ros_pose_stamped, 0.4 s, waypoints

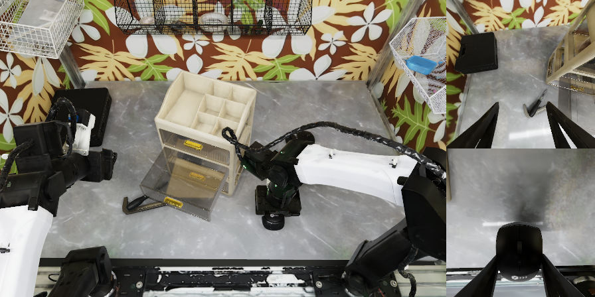R 163 -117 57, 0 -1 -100, -3 -100 1, 59. L 240 308 211, 75 -8 -66, -12 -99 -2, 74. Camera -149 17 761, 60 0 -80, 0 -100 0
right_pose: {position: {x: 0.1635, y: -0.1173, z: 0.0570}, orientation: {x: 1.000, y: -0.013, z: -0.001, w: 0.005}}
right_gripper: {position: 0.0590}
left_pose: {position: {x: 0.2401, y: 0.3077, z: 0.2113}, orientation: {x: 0.908, y: -0.057, z: 0.414, w: 0.016}}
left_gripper: {position: 0.0742}

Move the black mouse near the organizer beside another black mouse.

right_pose: {position: {x: 0.2529, y: -0.1794, z: 0.0735}, orientation: {x: 0.931, y: -0.365, z: 0.005, w: -0.002}}
right_gripper: {position: 0.0181}
left_pose: {position: {x: 0.2408, y: 0.2293, z: 0.2182}, orientation: {x: 0.890, y: -0.121, z: 0.439, w: 0.031}}
left_gripper: {position: 0.0706}
